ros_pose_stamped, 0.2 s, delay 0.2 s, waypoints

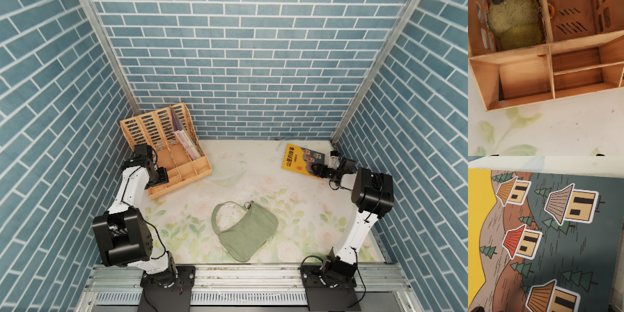R 514 -420 26, 80 20 -57, 1 -95 -31, 79. L 338 393 160, 37 11 -92, 33 -94 2, 62. Camera -120 61 882, 64 -1 -77, 0 -100 1
right_pose: {position: {x: 0.5144, y: -0.4200, z: 0.0257}, orientation: {x: -0.884, y: 0.065, z: -0.440, w: 0.144}}
right_gripper: {position: 0.0792}
left_pose: {position: {x: 0.3383, y: 0.3926, z: 0.1597}, orientation: {x: -0.966, y: -0.169, z: -0.194, w: 0.023}}
left_gripper: {position: 0.0619}

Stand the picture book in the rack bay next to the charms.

right_pose: {position: {x: 0.5326, y: -0.3845, z: 0.0107}, orientation: {x: -0.892, y: 0.084, z: -0.415, w: 0.158}}
right_gripper: {position: 0.0798}
left_pose: {position: {x: 0.3308, y: 0.3434, z: 0.1652}, orientation: {x: -0.953, y: -0.143, z: -0.269, w: 0.002}}
left_gripper: {position: 0.0623}
